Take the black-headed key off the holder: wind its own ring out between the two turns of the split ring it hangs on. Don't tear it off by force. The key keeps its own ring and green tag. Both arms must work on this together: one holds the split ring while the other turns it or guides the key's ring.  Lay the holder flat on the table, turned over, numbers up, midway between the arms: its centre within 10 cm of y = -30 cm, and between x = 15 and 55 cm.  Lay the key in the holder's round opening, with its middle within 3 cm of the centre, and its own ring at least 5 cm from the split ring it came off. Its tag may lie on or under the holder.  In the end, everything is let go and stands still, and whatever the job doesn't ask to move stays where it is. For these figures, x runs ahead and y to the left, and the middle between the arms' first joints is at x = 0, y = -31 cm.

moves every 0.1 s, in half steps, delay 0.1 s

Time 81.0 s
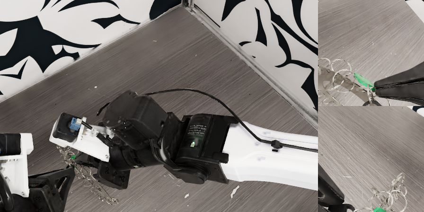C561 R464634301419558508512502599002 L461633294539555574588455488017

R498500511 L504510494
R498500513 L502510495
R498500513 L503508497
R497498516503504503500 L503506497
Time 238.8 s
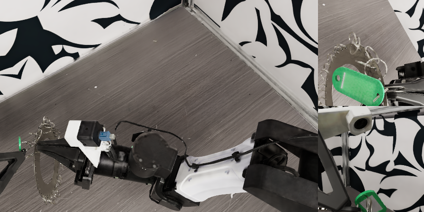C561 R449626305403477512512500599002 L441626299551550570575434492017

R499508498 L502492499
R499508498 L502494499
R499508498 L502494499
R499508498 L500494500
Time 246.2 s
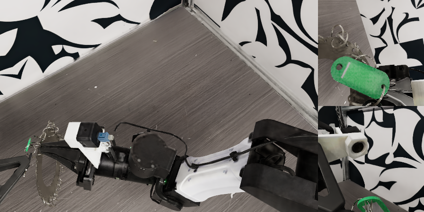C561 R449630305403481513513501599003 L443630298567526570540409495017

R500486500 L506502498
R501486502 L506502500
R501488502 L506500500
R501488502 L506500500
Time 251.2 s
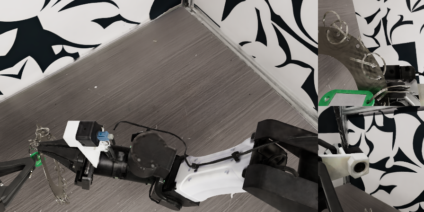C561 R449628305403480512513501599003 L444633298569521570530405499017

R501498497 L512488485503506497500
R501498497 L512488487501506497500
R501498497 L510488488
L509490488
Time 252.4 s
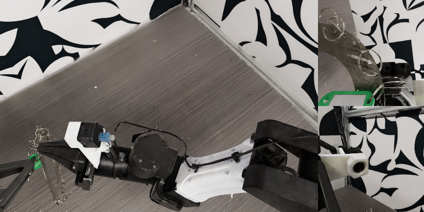C561 R449627304403478511511500599003 L445631297570520569529404498017

R499504503
R499504503 L504504499
R499504503 L508506499
R499504503 L510508498499500496500
R499502503 L512510498
L515510499
R499498504 L517506500498500494500
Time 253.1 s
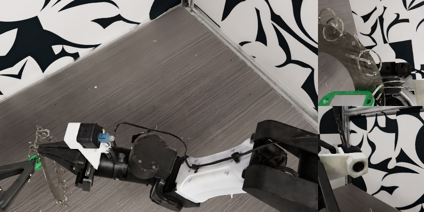C561 R449628304403479511511501599003 L445632296569519569529404497017

R499496504 L521504499497502492500
R499496504 L523504498497502492500
R499494504 L523504500498502494500
R500494506 L523504500496504495500
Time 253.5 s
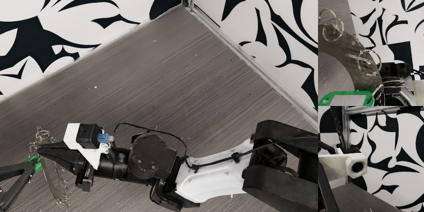C561 R449628304403480511511501599003 L445632296569518571528404497017

R500494506 L523504500496504495500
R502494506 L523504500497504497500
R502494506 L523504500497504497500
R502494506 L523504500497504497500
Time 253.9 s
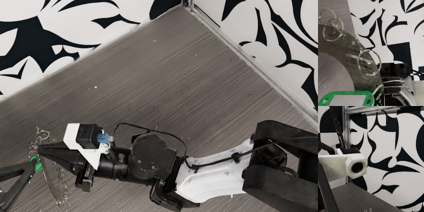C561 R449628304403480511511501599003 L445632296569517571527404497017

R502494506 L523504500497504497500
R500494506 L522504501497504497500
R502494506 L522504501497504497500
R501494504 L522504501497504497500
R502494506 L523502500497504497500
R501494504 L522502501497504497500
R501494504 L522504501497504497500
R501494504 L513500502499506504500
R501494504 L508496504500506511500
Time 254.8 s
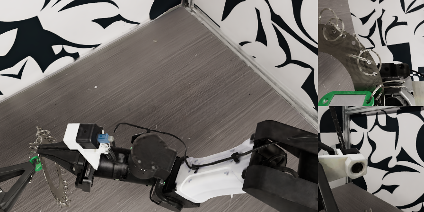C561 R449628304403480511511501599003 L445632296568518571527404498017

R501494504 L500492506499506515500
R501494504 L494490507501504519500
R499498504 L490490508503502526500
R498504505 L484490510505500532500
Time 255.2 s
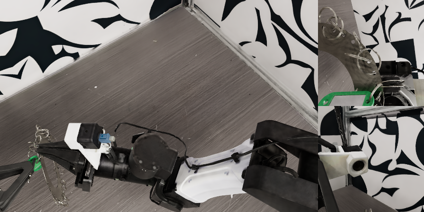C561 R449627304403477511511500599003 L445630296569523568535406497017

R498506505 L480490514506498538500
R498506505 L476488515507498542500
R498508505 L475488518507496549500
R497510503 L473490519508496550500
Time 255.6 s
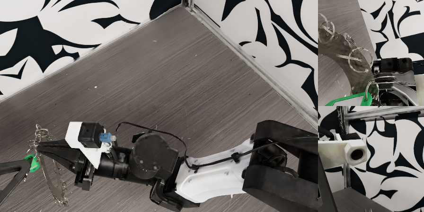C561 R449626304404476512512500599003 L444627296566533568549413494017

R498512501 L472492521507494553500
R497514499 L471488519509494554500
R497514499498496494500 L472488521514502555500
R497514499497490492500 L472486521520510554500
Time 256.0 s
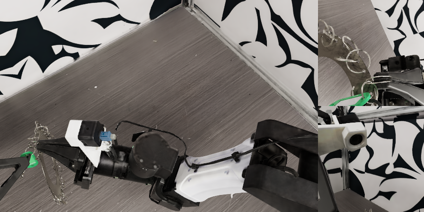C561 R449625305404476512513500599003 L444625296560543567566425490017

R497514497499486492500 L473480520522516554500
R499516496498484490500 L475482520522520554500
R498518494498482488500 L479482518520522550500
R497522491497480486500 L481482518520524548500
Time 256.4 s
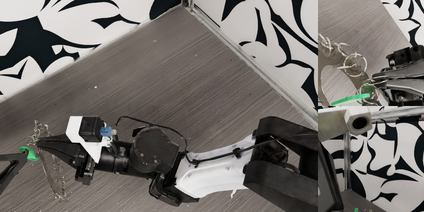C561 R449624306403475508508498600003 L443623298559550564577441476017

R496522489494480485500 L485480518517526547500
R495526487494478483500 L487480517517526545500
R496530484494482483500 L488484513513518536500
R495532481494484483500 L486492507510510526500
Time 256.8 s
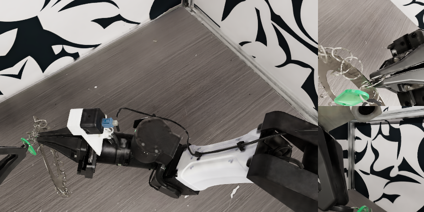C561 R449624307403478504504499600003 L444620299559554560580453463017

R496524478495486487500 L481500505505502519500
R498518482495490491500 L472500510504496516500
R497516486495492491500 L469498514504494516500
R498512490495494493500 L469496515505494513500
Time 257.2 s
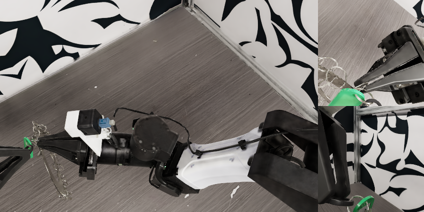C561 R449626306402482501501500600003 L445621299560556558580456460017

R500510489496494495500 L471496515505494513500
R500506489 L476496511506494511500
R500504489 L483496511505496509500
R501504491 L484494510505496507500
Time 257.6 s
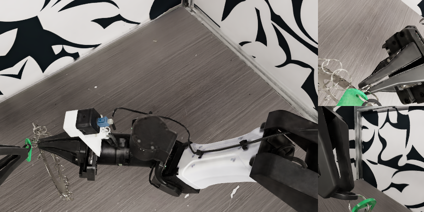C561 R449627306401483500500501600003 L444621299558557558581458460017

R501502491 L484494510507496506500
R501502491 L486494509506496504500
R501502491 L486494509506496504500
R502502493 L486496509506496504500
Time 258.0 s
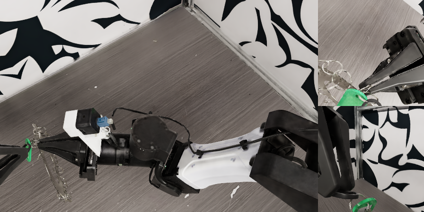C561 R449627306401483500500502600003 L444621299558558558582458460017

R502502493 L486496509506496504500
R502502493 L488496507505496502500
R500502494 L488496507
R500502494 L489496506
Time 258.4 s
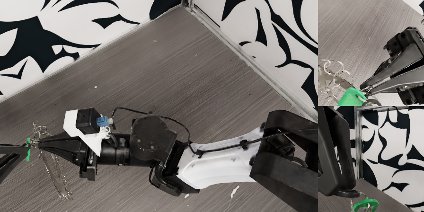C561 R449627306401483500500502600003 L444621300557558558582459460017

R500502494 L489498504
R500502494 L491498503
R500502494 L491498503
R501500491 L490496502
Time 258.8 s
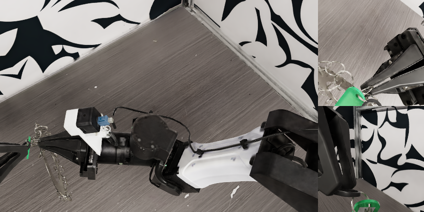C561 R449627307401484501500502600003 L444621300558557559582459460017

R500500489 L491496499
R500500489 L491496499
R501500491 L491496499
R500498494 L491494499
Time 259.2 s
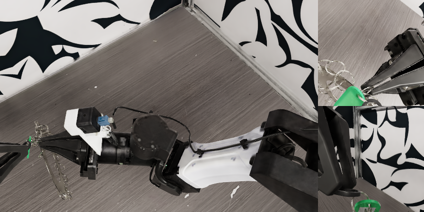C561 R449627307401484501500502600003 L444621300558557559582459460017

R500498494 L491494499
R500498494 L494494500
R501498496 L494494500
L499494498
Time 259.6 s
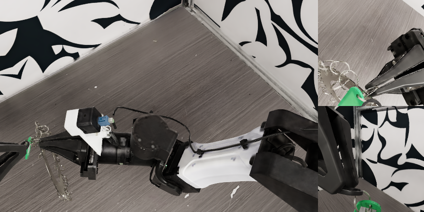C561 R449627306401484500500502600003 L443621300557557559582460460017

L499494496
L499494496
L499496498
hold
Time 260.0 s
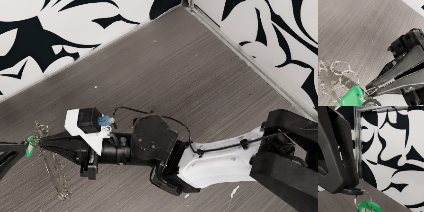C561 R449627306402483500500501600003 L443621300556557560583460460017

R499504498
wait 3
L500496500500500500507
L501494502
R499502498500500500514 L505492502
R499504498500500500509 L508490504
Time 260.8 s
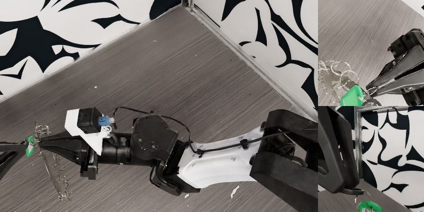C561 R449627305401483499498501600008 L441621301555557561584462461017

R499498503501500497500 L522490501
R495488510501502497500 L560496495492510490500
R496488512501502496500 L578502493489514487500
R496482512502500495500 L585504492490514484500
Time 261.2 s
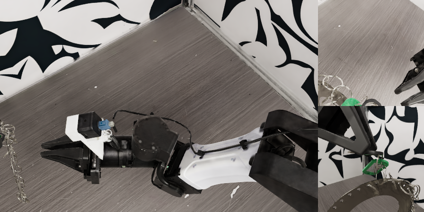C561 R449631304401489495495503600012 L434617303545557568589469467017

R497474510503498497500 L586508492489514483500
R498466513505498496500 L585514488487514483500
R499460515506498498500 L581524487485514482500
R500458517506496500500 L578532486485514482500
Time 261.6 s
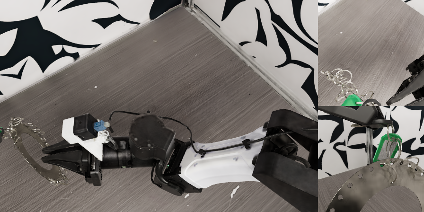C561 R449632303401494492492504600012 L435614303544555571590471467017

R500462517506496500500 L576536487483514483500
R500466517506496498500 L576536487483514483500
R499466515 L577530489485516482500
R499462515506502504500 L579530488485518482500
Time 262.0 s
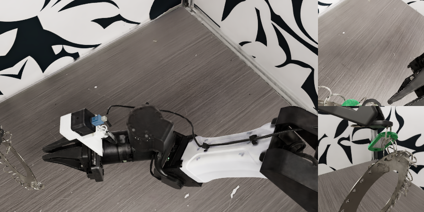C561 R450633303401498488487504599012 L436615303543556571590470469017

R499460515505504507500 L570526487486516484500
R499460515505504507500 L548518487488512485500
R498458518505504509500 L525514487490508489500
R499462515505504507500 L511510490493504492500
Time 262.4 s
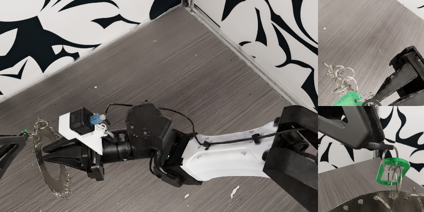C561 R449631304401498487487503599012 L445617302551556566586464464017

R500476511504504505500 L504510494496502495500
R499492504 L499508498
L498506501
R499504503
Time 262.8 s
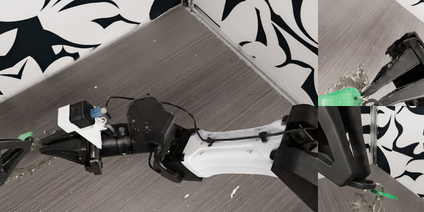C561 R450627305401495488488501599012 L446618301552556564585461464017

R499504503
R499504503
hold
hold
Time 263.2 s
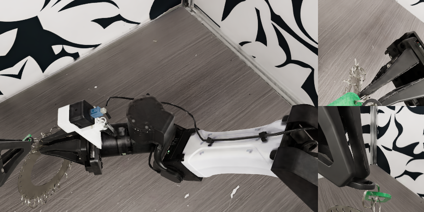C561 R449627305401495488488501599012 L446618301553556564585461464017

L496500501
L497500503
L496502501
hold
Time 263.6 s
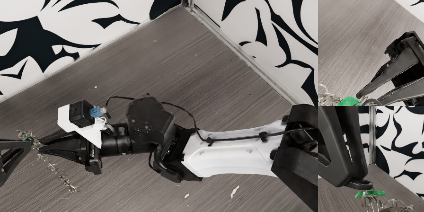C561 R449627305401495488488501599012 L446618301553556564585461464017

hold
hold
hold
hold
